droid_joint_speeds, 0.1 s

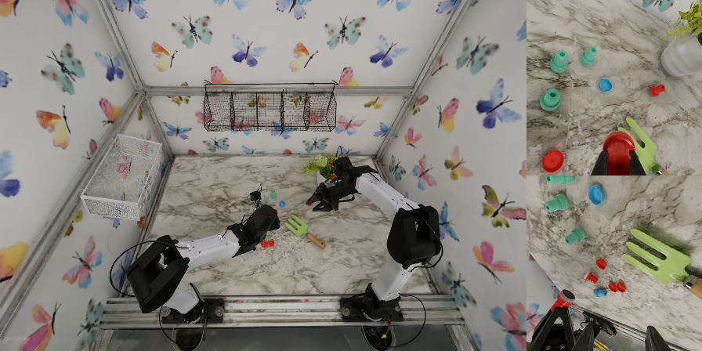R joints 12 103 83 -60 -37 42, 334 -129 146, 1 63 -78, -45 -69 -57, 36. L joints -50 85 45 4 -19 -51, 302 31 135, 74 -37 -56, -6 -86 50, 16. Camera -128 75 887, 64 -1 -77, -1 -100 1

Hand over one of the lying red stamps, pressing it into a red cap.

[-0.17, -0.06, -0.15, 0.04, 0.31, -0.61, 0.62, 0.11, 0.24, 0.29, -0.52, 0.14, 0.25, 1.00]
